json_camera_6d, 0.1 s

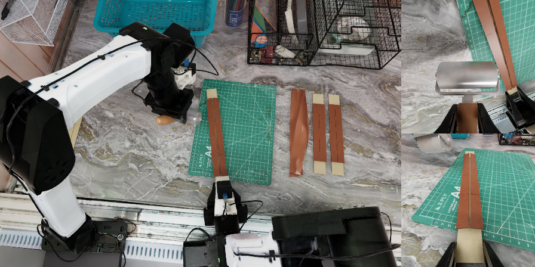R 54 138 704, -5 -69 72, 100 -9 -1, 29. L -56 -39 686, 19 51 84, 89 26 -36, 22. Camera 721, -4 -36 -93
{"right": {"position": [0.054, 0.138, 0.704], "rotation": [-0.074, -0.719, -0.691, 0.996, -0.089, -0.014], "gripper": 0.029}, "left": {"position": [-0.056, -0.039, 0.686], "rotation": [0.403, -0.822, 0.402, 0.895, 0.262, -0.361], "gripper": 0.022}}

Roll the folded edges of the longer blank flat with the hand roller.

{"right": {"position": [0.054, 0.138, 0.704], "rotation": [-0.074, -0.719, -0.691, 0.996, -0.089, -0.014], "gripper": 0.000}, "left": {"position": [-0.025, 0.007, 0.652], "rotation": [0.133, -0.700, 0.701, 0.986, 0.022, -0.165], "gripper": 0.000}}
